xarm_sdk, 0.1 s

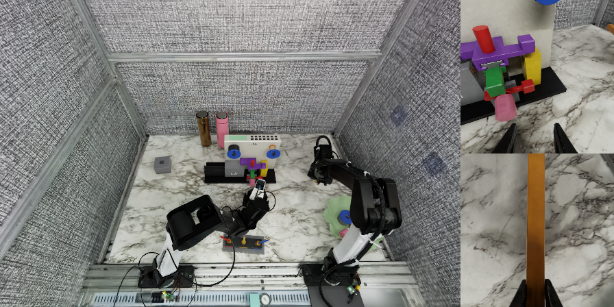R 404 -364 60, 39 -27 -88, -50 -87 5, 16. L 320 -66 80, 89 -33 -31, -35 -94 -1, 37. Camera -118 64 887, 63 0 -78, -1 -100 -1
right.set_servo_cartesian([404.2, -363.5, 60.3, 176.7, -28.3, -28.2])
right.set_gripper_position(145)
left.set_servo_cartesian([319.6, -66.2, 79.9, -178.1, -71.6, -22.2])
left.set_gripper_position(335)

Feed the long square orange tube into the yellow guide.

right.set_servo_cartesian([411.7, -357.7, 68.1, 179.5, -30.1, -12.6])
right.set_gripper_position(0)
left.set_servo_cartesian([318.9, -68.6, 85.1, -180.2, -72.5, -20.5])
left.set_gripper_position(344)
